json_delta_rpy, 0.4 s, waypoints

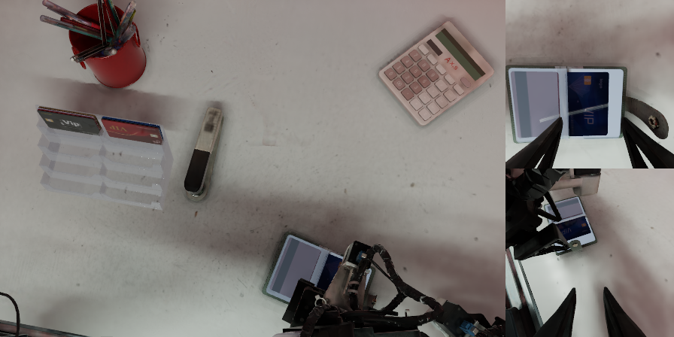R 156 -254 66, 35 57 -75, 85 -53 -1, 37. L 164 -115 21, 33 -8 -94, -20 -98 1, 75. Camera 158 -5 817, 23 6 -97, 18 -98 -1

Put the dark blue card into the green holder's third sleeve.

{"right": {"position": {"x": -0.1, "y": 0.1, "z": 0.3}, "rotation": {"roll": 0.0, "pitch": 0.1, "yaw": 0.0}, "grip": 0.42}, "left": {"position": {"x": -0.2, "y": -3.5, "z": -0.3}, "rotation": {"roll": -0.7, "pitch": 0.0, "yaw": -0.1}, "grip": 0.83}}
